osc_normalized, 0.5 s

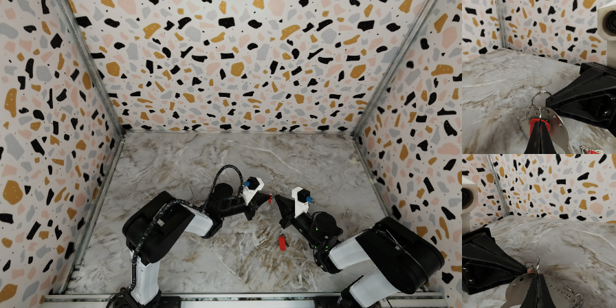R 308 -109 133, 81 58 -5, 57 -80 -18, 2. L 314 -70 129, 33 -93 -13, -93 -35 11, 2. Camera -115 75 875, 64 -2 -77, -1 -100 2

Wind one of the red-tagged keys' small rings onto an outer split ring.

[-0.005, 0.010, 0.001, -0.004, 0.003, 0.016, 0.99, -0.004, 0.006, -0.036, -0.005, -0.002, -0.003, 1.00]
